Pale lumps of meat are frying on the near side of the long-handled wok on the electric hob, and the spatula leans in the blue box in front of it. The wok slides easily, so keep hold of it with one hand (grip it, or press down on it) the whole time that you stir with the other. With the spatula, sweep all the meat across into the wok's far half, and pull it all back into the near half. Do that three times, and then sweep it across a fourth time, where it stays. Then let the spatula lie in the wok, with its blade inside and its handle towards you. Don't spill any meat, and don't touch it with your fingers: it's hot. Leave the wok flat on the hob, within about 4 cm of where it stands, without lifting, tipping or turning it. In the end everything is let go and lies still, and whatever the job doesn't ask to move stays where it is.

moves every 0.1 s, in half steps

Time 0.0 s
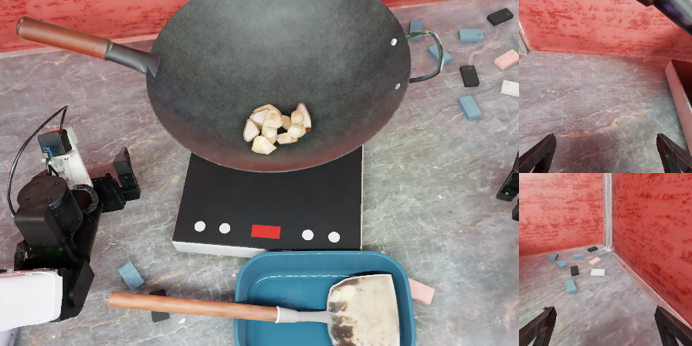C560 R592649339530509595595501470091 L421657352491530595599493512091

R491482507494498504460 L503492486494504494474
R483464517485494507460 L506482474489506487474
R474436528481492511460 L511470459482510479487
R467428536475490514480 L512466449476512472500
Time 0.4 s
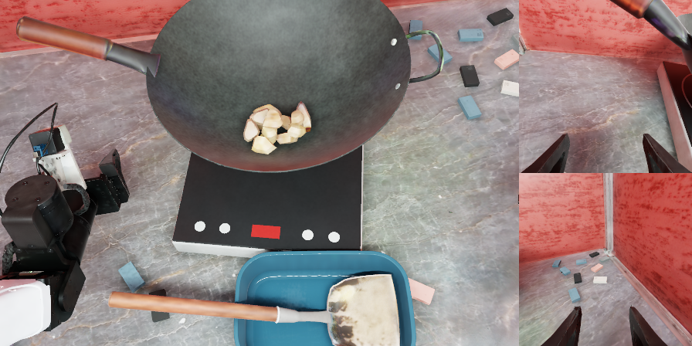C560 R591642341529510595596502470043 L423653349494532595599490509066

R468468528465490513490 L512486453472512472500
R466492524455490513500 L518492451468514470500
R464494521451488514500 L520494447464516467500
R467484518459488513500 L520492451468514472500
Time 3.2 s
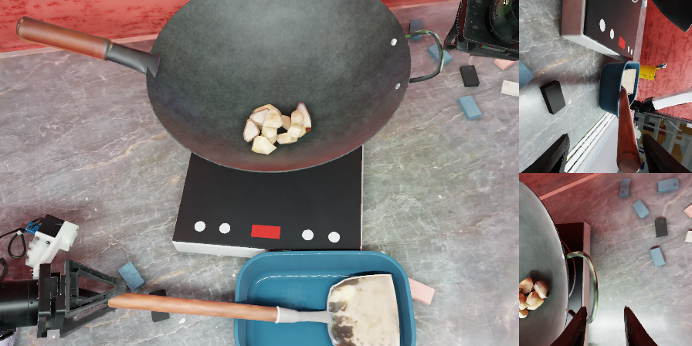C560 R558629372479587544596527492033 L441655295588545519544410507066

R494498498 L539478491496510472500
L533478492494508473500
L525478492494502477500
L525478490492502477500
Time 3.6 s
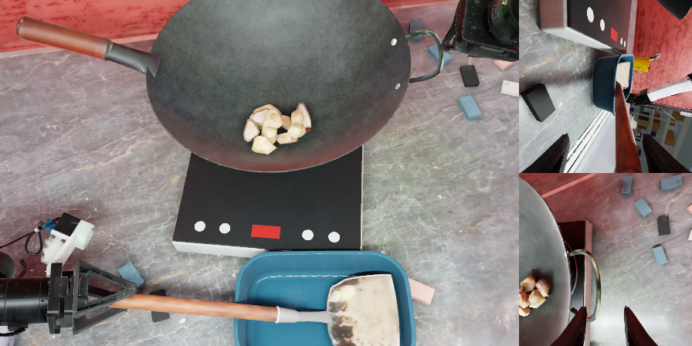C560 R558628372478587543596528492033 L445655295591539514539408503066

L527478490492504477500
L529478490490504477500
L523476492489500481500
L515474491489496483500
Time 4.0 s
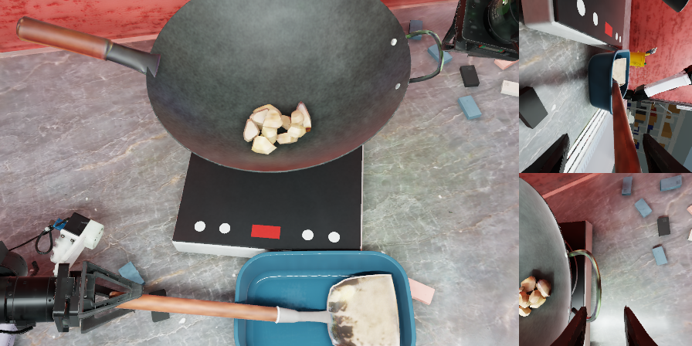C560 R558628372478587543596528492033 L447656295593535510535406501066

L511476493489496485500
L511476491489496485500
L511476491487496487500
L511476491487496487500
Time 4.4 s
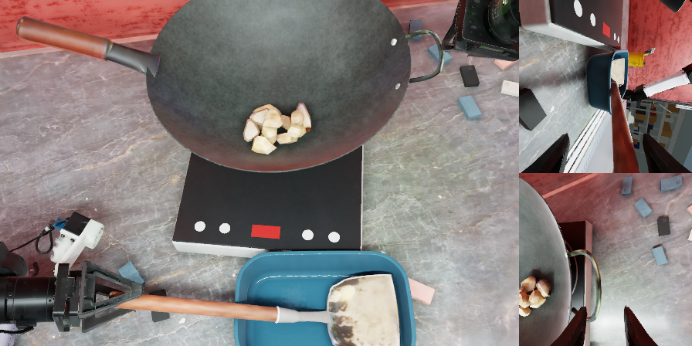C560 R558628372478587543596528492033 L447655295594534510534406500066

L511478491487496487500
L509482491489498491500
L507486492490498493500
L502492496494500496500
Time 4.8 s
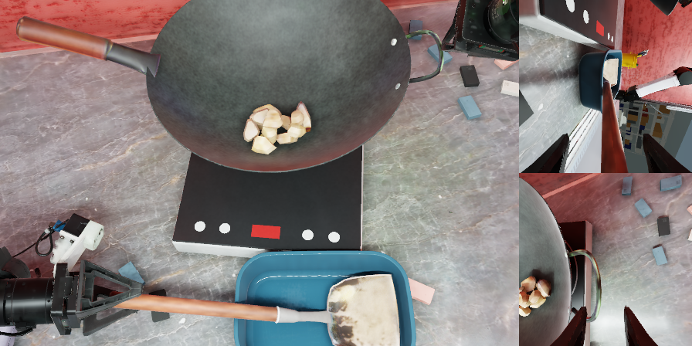C560 R558628372478587543596528492033 L448653294595530511530405504066

L502496498
hold
hold
hold
hold
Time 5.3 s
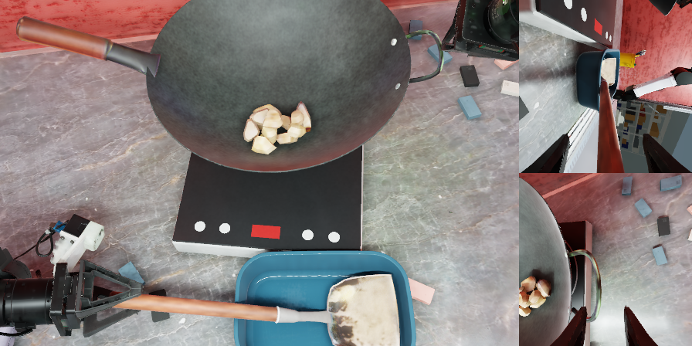C560 R558628372478587543596528492033 L448652293595529510528404506066

R493514510500498502500 L523510510500494502489
R487526517500498504500 L547516520498490504489
R480544527498496506500 L549516514502492506494
R476560532498496506500 L533510515504490506500
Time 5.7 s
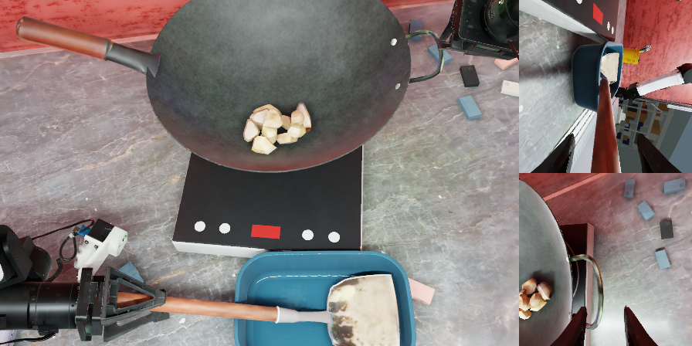C560 R557630374477587544595529493033 L456654291595531507531405507055

R478562528496498504500 L511506517502490504500
R480554521 L503504510502492502500
R487532515 L499502512504496500460
R493518510 L499502508506498500460
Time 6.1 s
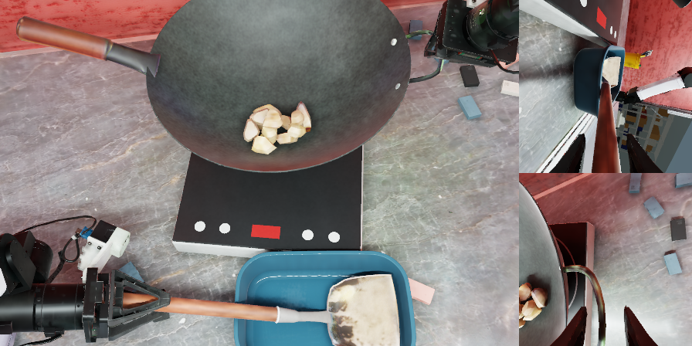C560 R554636377476587543595530493033 L457655292594532510532406509028

R496514506 L499500510508498501464
R498516504 L497502510506498502480
R498516502 L497502510506498502481
R498516502 L497502510508498503481
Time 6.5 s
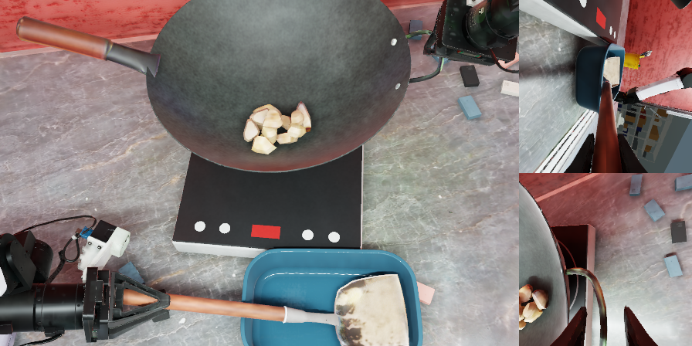C560 R554636377476587544595530494033 L457654292594532510531406510020

R498516500 L503472508512500503490
R498514500 L508442507516502503490
R498510498 L510428505516502501490
L510414507512502499490
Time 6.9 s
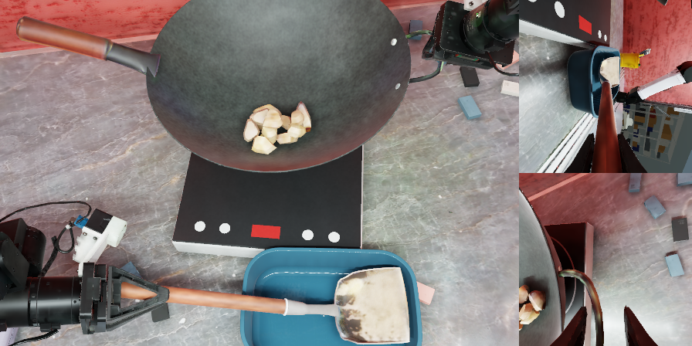C560 R554639377476587542595530493033 L458648293593534512535406499020

L512408501506502496490
R498494500 L516398499506504496490
R500494500 L512416499502502494490
R500494500502500500467 L512414497504502494490
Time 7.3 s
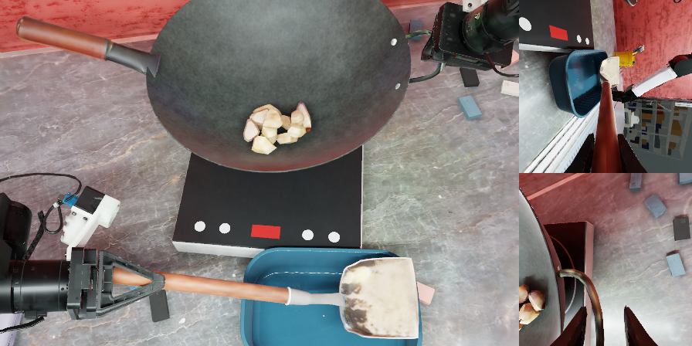C560 R554639377475587542595530493033 L459637294593535512536407491020

R500494500502500500467 L514412497506502494490
R502496500502500500487 L516396497514504497490
R508498499500500498493 L514410497512502495490
R508498499500500498493 L512412497514502499490
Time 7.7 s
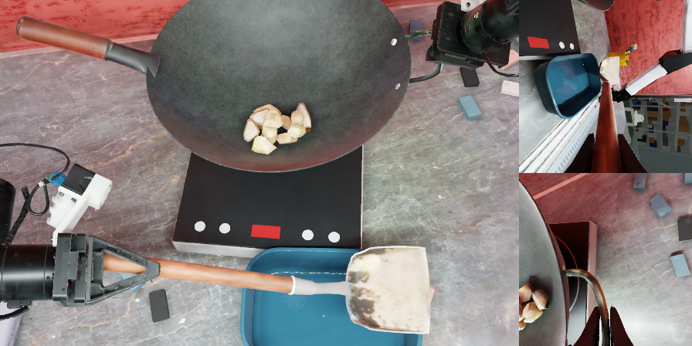C560 R553639377474587542595532494007 L461624294593536512537409483020

R506498498500500498493 L514412497518504501490
R504498498 L514404499526506504490
R504498498 L514402499531506508490
L512406499533506513490
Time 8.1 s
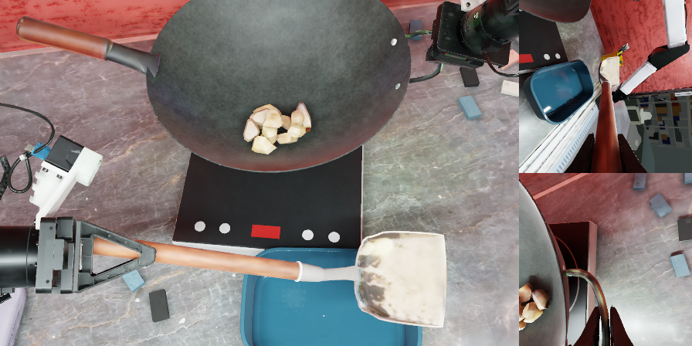C560 R553639377474587542595532494007 L464611293592537513539413469020

L510422499529506512490
L508420503533506515490
L508418503535506517490
L508428505531504514490
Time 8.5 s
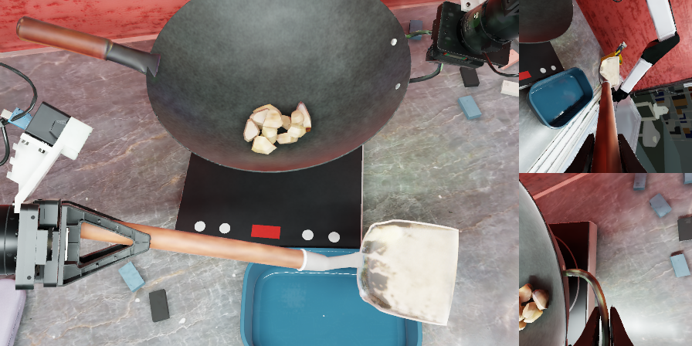C560 R553639377474587542595532494007 L466598293590541514543422454020

L508424507535506515490
L508424507539506517490
L505440508533504515490
L506446506539506515490
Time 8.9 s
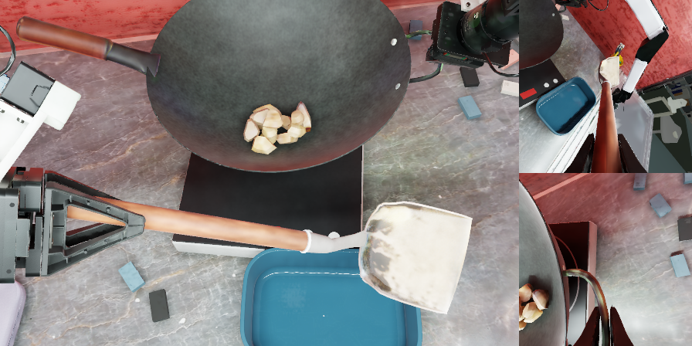C560 R553639377474587542595532494007 L468587292588544517545433441020

L505454508543508517490
L507450511551514520490
L509450511559516520490
L507454511559516520490
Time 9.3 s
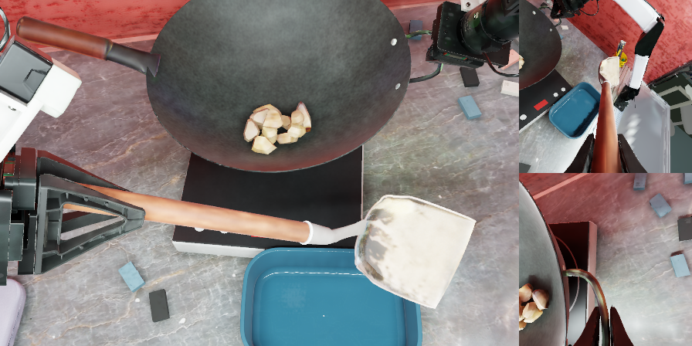C560 R553639377474587542595532494007 L469582292586548518545447428020

L507456511561516521490
L507454515563516519490
L505456516563516519490
L503460516565516517490
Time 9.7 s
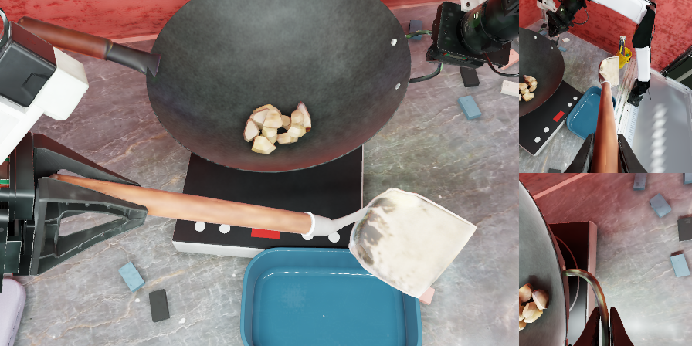C560 R553639377474587542595532494007 L471577291584551520540470413020

L499464518565516515490
L497468518567518513490
L495468518569520511490
L495464516573522510490
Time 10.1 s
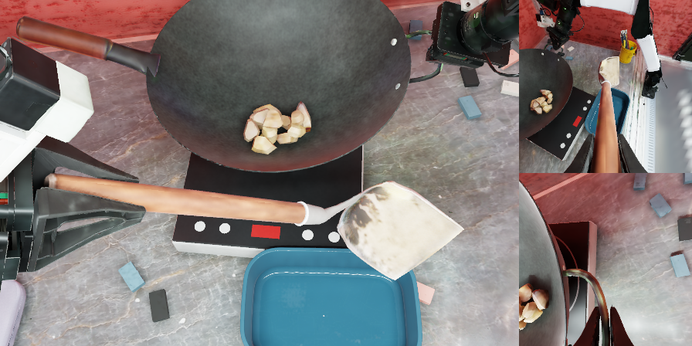C560 R553639377474587542595532494007 L471576291582553523530495405020

L495462512576522508490
L495460512576524508490
L495464514576522508490
L501468518574520508490
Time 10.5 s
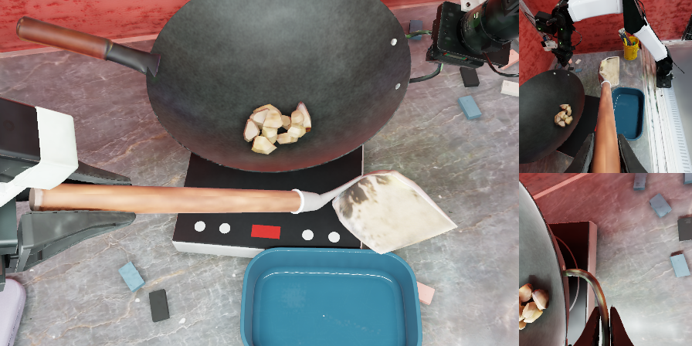C560 R553639377474587542595532494007 L470574290583550527518522404020

L507470519574520506490
L511468517576520506490
L515466519578518504490
L517464519578516504490
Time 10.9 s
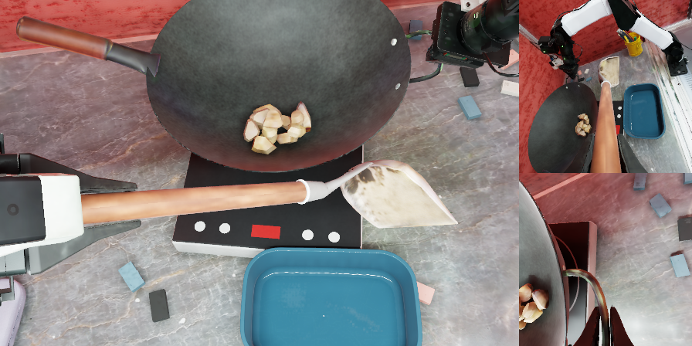C560 R553639377474587542595532494007 L471574289584546529507543410020

L518462523578514502490
L518458525580512502490
L518456527580512500490
L516456527578510500490
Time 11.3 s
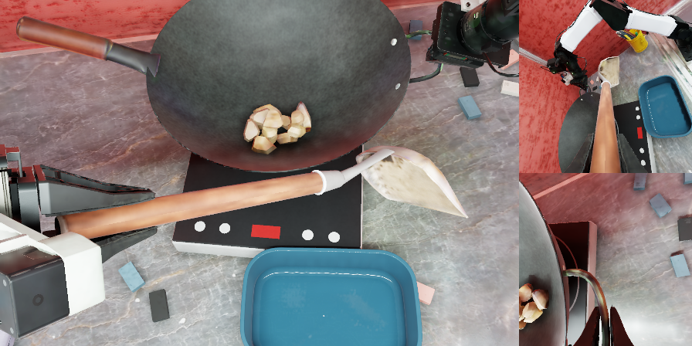C560 R553639377474587542595532494007 L475575288586541531495568427020

L514454525574508498490
L510452525558504496490
L504450524545500493490
L502450522535496493490
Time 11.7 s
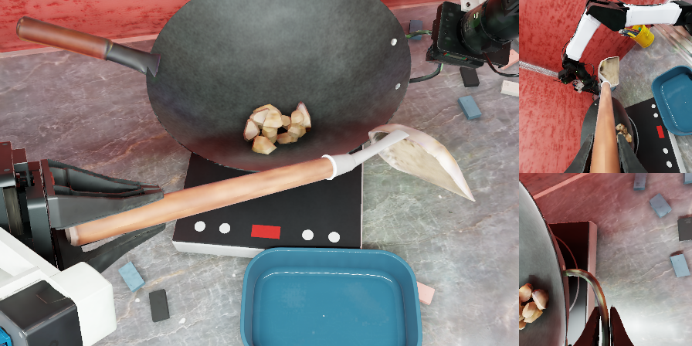C560 R553639377474587542595532494007 L476575288587537533490579439020

L501454518529496492490
L501458518525496492490
L501458518525494492490
L501462514521496492490
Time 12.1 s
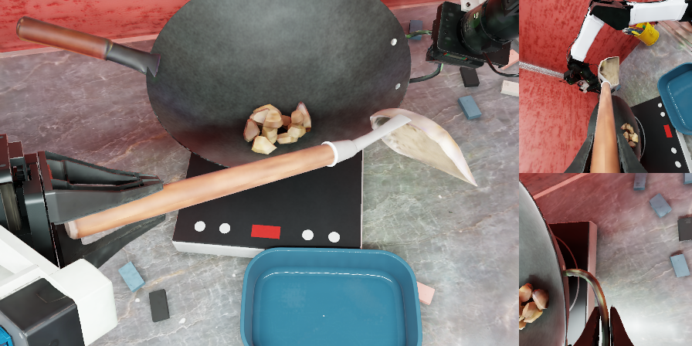C560 R553639377474587542595532494007 L476573290587534536491582444020

L501468512517496493490
L499476508512498495490
L500482502508500497490
L500488500
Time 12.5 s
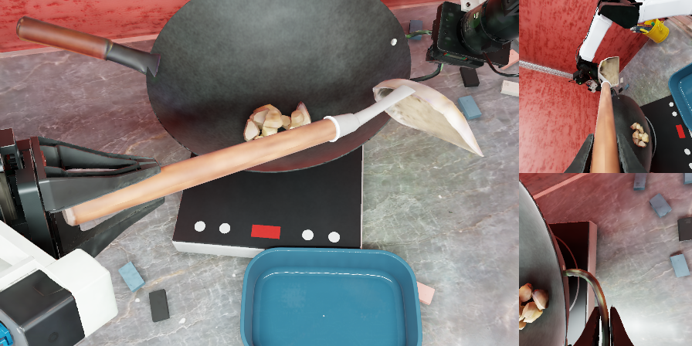C560 R553639377474587542595532494007 L476570291587530538493586449020

L500492496
L500496496
hold
hold
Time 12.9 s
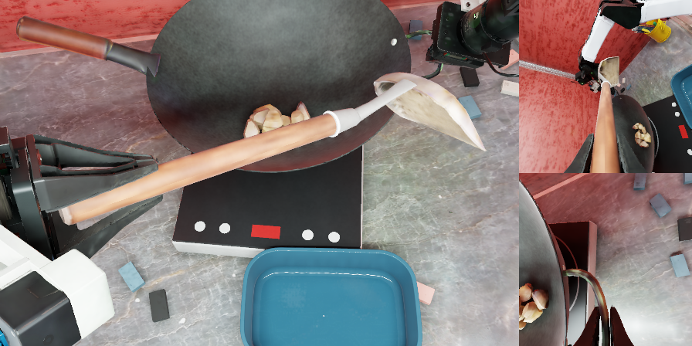C560 R553639377474587542595532494007 L476569291587529539494586450020

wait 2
L502500502502488506490
L504498504503476512490
L505498508505462516490
L498506524502446522490
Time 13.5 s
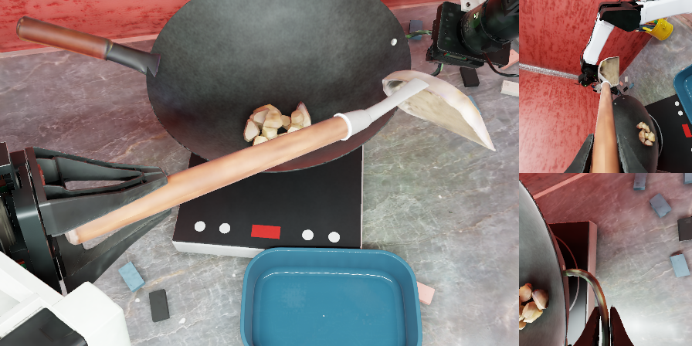C560 R553639377474587542595532494007 L479566287585530543492589455020

L489520539502434526490
L484536553502426530490
L478554558504422532490
L472562554508420533490
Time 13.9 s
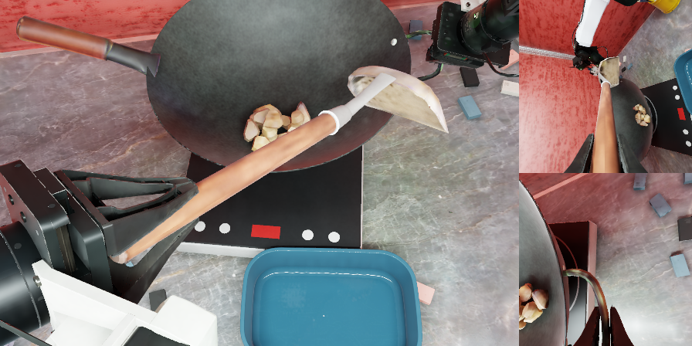C560 R553639377474587542595532494007 L483569287573538557490588454020

L468564548510426529490
L469562542510434525490
L469558534510444521490
L474546528509456517490
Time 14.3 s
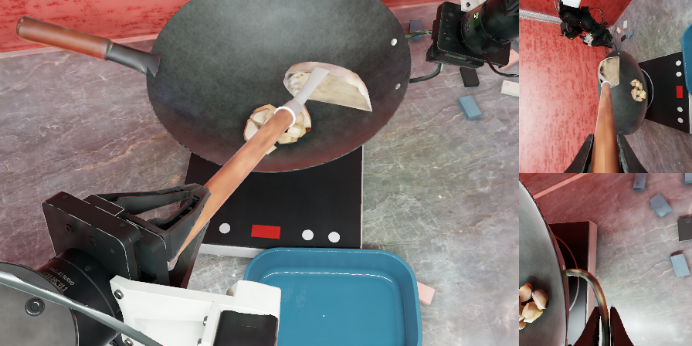C560 R553639377474587542595532494007 L483578291549544575491588454020

L478542522507464515490
L483538517507472513490
L485538513507476515490
L489538513505478516490
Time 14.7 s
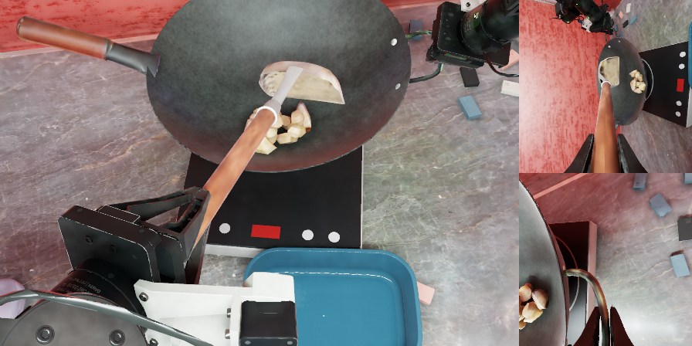C560 R553639377474587542595532494007 L483581292541544580495589454020

L489536513505478516490
L487536511507480517490
L485534509507480515490
L483528511507484515490
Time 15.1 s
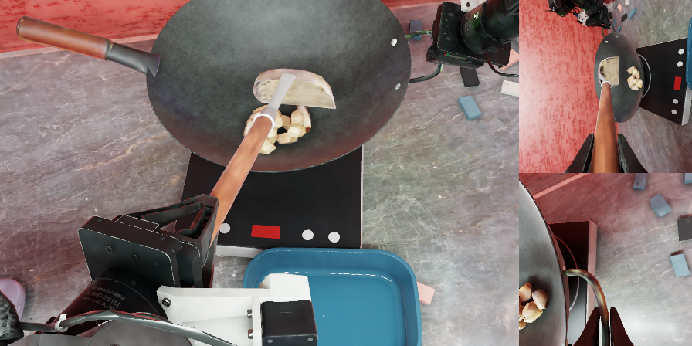C560 R553639377474587542595532494007 L484584292536545582495588453020

L483522513507486515490
L483518513507488515490
L483518511509488515490
L483518511509490515490
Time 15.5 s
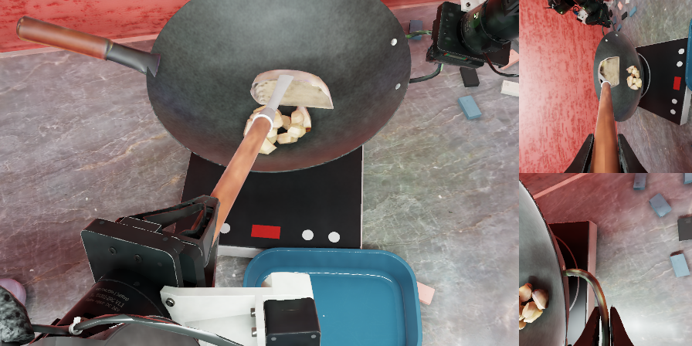C560 R553639377474587542595532494007 L484585292535545582496588453020

L483518511509490517490
L485514509507492515490
L490506505505494508490
L492502503504496504490
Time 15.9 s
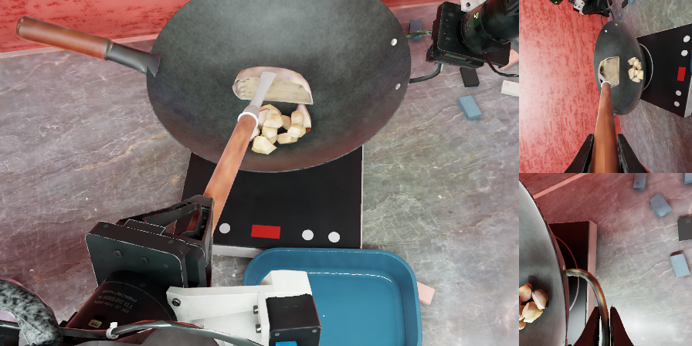C560 R553639377474587542595532494007 L482587293529545585493589456020

L496500502
hold
hold
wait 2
L514508499489494487490
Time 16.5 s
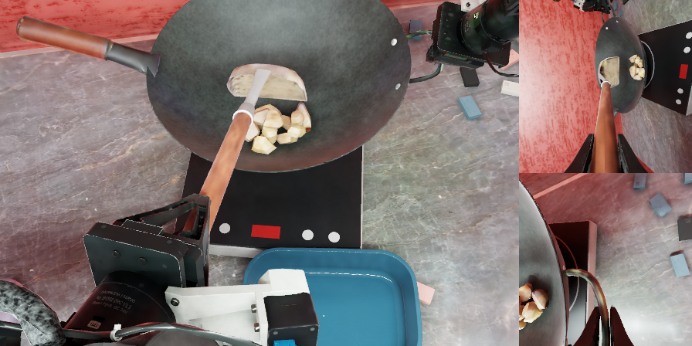C560 R553639377474587542595532494007 L481587293528544585493590456020

L528514502482488473490
L540520503475482464490
L548520500469480456490
L556518500466478449490
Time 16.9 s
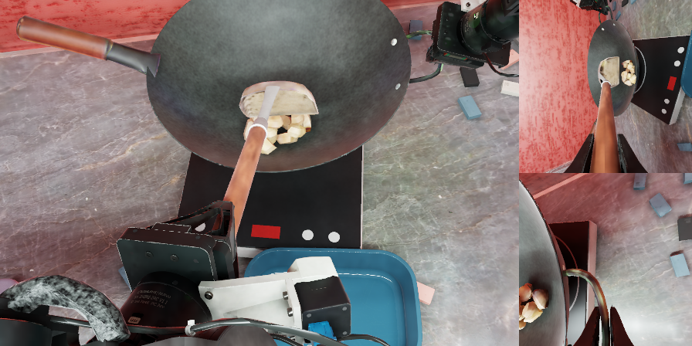C560 R553639377474587542595532494007 L487591294525548584507585449020

L560516499464476447490
L556518498467482455490
L550520498471488464490
L538534499467504479490
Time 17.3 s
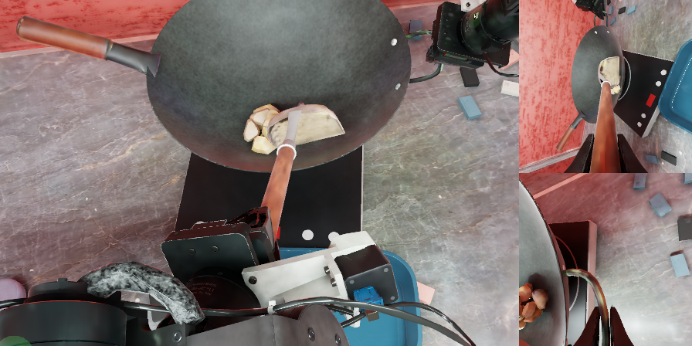C560 R553639377474587542595532494007 L494596294525555580525576440020

L532542500465518491490
L529546520476518494490
L534554529486520497490
L533558539492520497490
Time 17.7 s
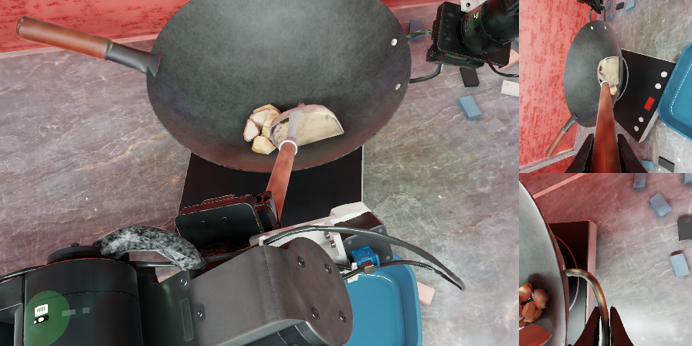C560 R553639377474587542595532494007 L494600300524558578527573438020

L535558547496518498490
L532558555498518500490
L531546540496516500490
L526546548498514502490
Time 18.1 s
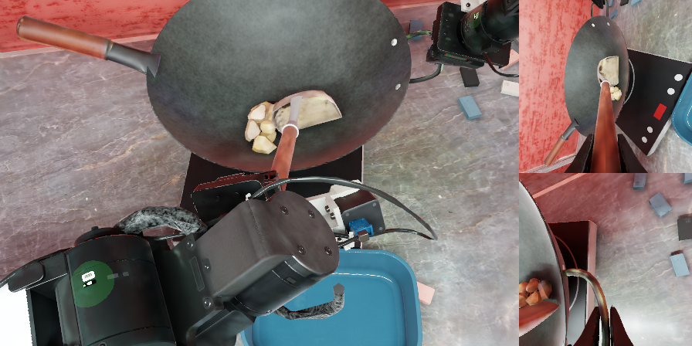C560 R553639377474587542595532494007 L495608310524555580526576440020

L522548556498512504490
L519556568500510506490
L512548579501506508490
L504546587503502508490
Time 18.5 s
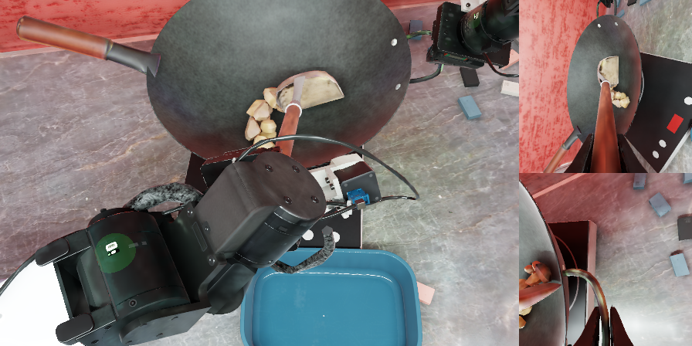C560 R553639377474587542595532494007 L496611320525552582527578443020

L498540576501502510490
L488522557501502510490
L478508554503500512490
L466482522508506521490
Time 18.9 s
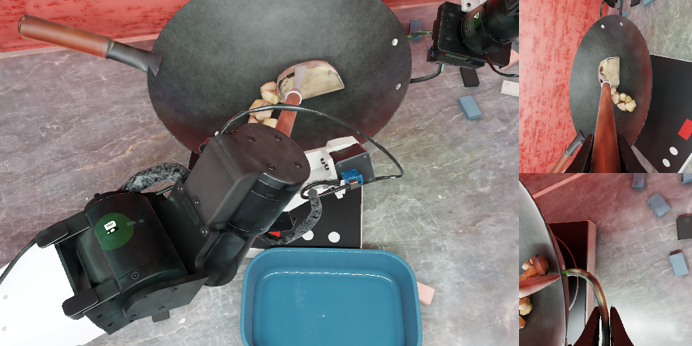C560 R553639377474587542595531493007 L496611324527551582525578443020

L457454489516514531490
L446444466517514535490
L436434445515514535490
L437426437516512531490
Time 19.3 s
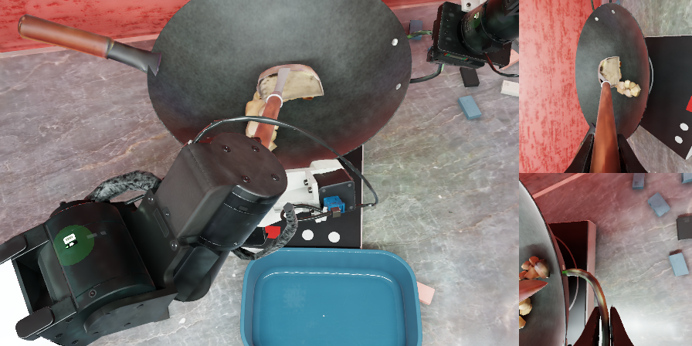C560 R553639377474587542595531493007 L489607319524552582507583445020

L441432431510514525490
L445446426504518522490
L447460428500520520490
L443462432497520516490
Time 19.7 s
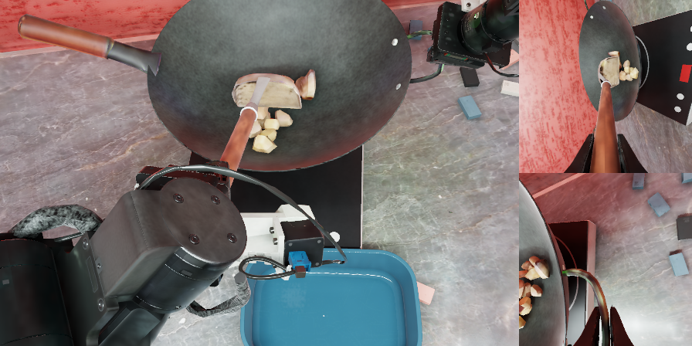C560 R553639377474587542595531493007 L482601308525553581492585447020

L439460433493520512490
L435458431491520509490
L433460429490524505490
L433466427488528503490
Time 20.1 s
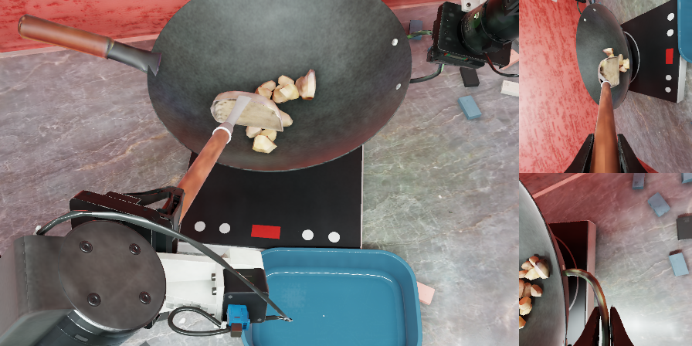C560 R553639377474587542595531493007 L472594298529556578483583447020

L441478435486526503490
L467476453478528498490
L490474471470530494490
L507508492468522494490
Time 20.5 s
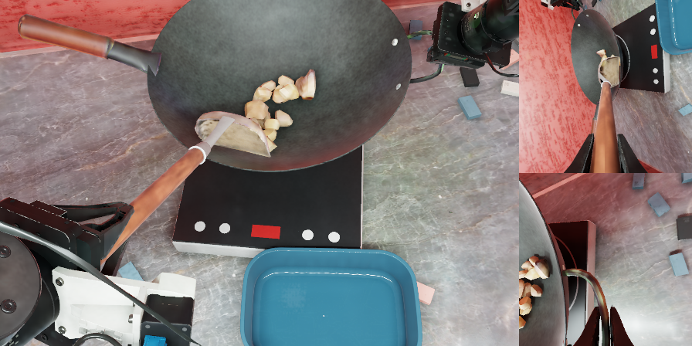C560 R553639377474587542595531493007 L464590293534561572480579443020

L518546503470516498490
L528566500474516502490
L543570509485508507490
L555572516495498512490
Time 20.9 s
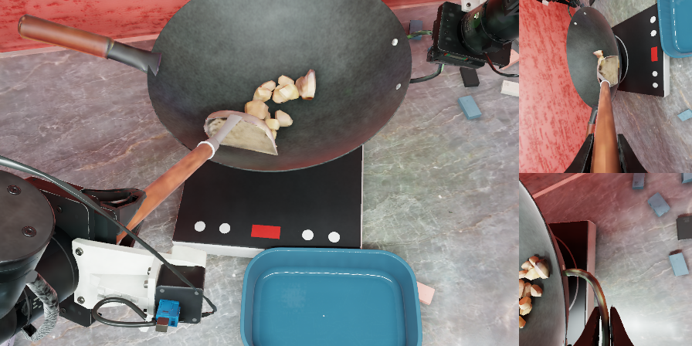C560 R553639377474587542595531493007 L467595298534563570482577439020

L547562512497496510490
L548560524499492508490
L545554536502488502490
L553558542504490502490
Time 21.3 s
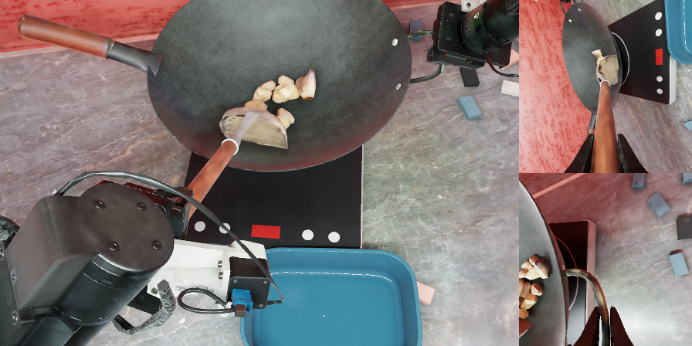C560 R553639377474587542595531493007 L475603303527562574480579441020

L545550536502492502490
L547544544504490498490
L546540554506490496490
L553544566508486495490
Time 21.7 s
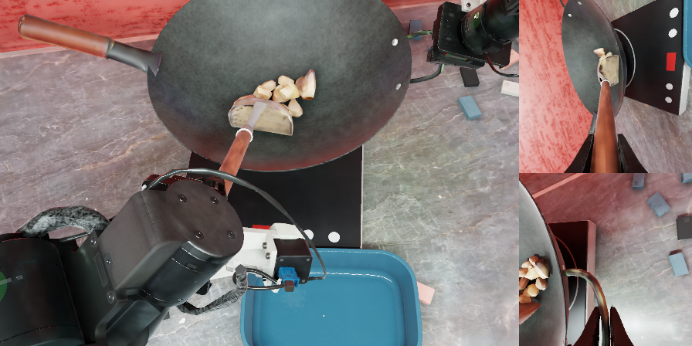C560 R553639377474587542595531493007 L481609310522559578482581444020

L546534560506490494490
L547518568509488489490
L543504573511486483490
L551500590515484481490
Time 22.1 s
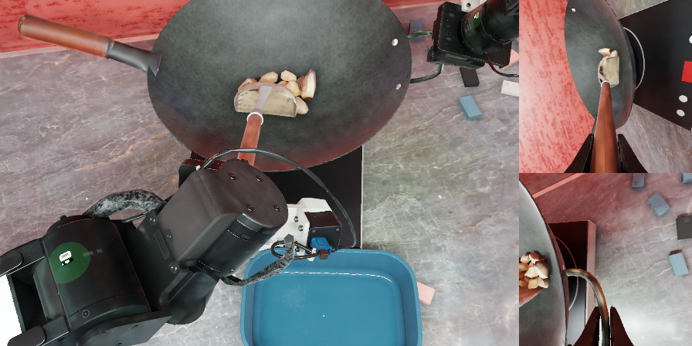C560 R553639377474587542595531493007 L487613318518556581486583446020

L548496584515486481490
L535482573515488483490
R496498502 L519472566515490485490
R494498502 L505458535515492489490
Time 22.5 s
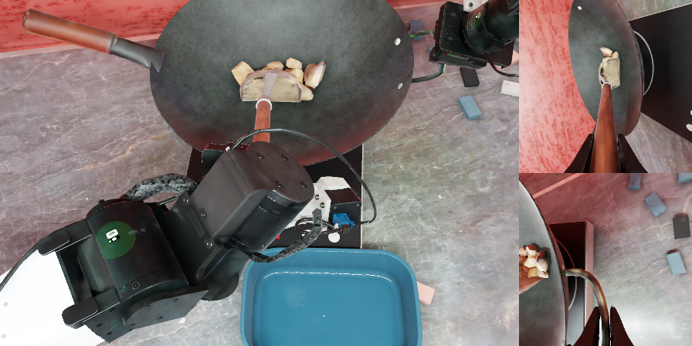C560 R554639377475587542595531492008 L490614322516554583490584447020

R494498504 L497450512517494493490
R496498504 L492446497516496495490
R494498504 L489440487518496497490
R494498504 L487440489516496495490
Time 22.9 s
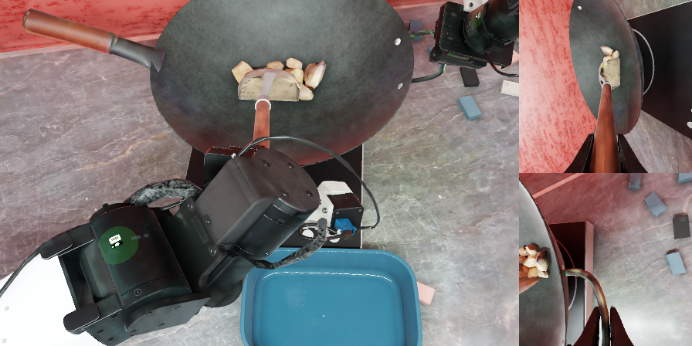C560 R554639377475587542595531492008 L490613321515552584488585449020

R494498502 L491418489519498491490
R494498504 L499400488519502487490
R494498502 L503408492515502485490
R496498504 L500426496513500485490
